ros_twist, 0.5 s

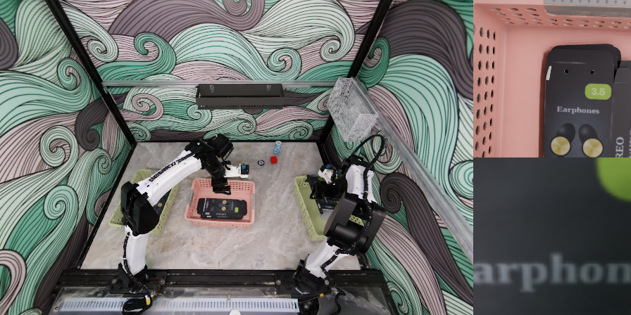R 292 -411 124, 14 28 -95, 3 -96 -28, 70. L 325 -28 184, 7 -36 -93, -100 0 -8, 84. Camera -133 -66 883, 65 1 -76, 0 -100 -1

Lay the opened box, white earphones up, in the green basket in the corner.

right_twist: {linear: {x: 0.004, y: -0.002, z: 0.002}, angular: {x: 0.00, y: -0.02, z: 0.00}}
right_gripper: {position: 0.066}
left_twist: {linear: {x: -0.001, y: 0.002, z: -0.006}, angular: {x: 0.03, y: 0.01, z: -0.02}}
left_gripper: {position: 0.084}
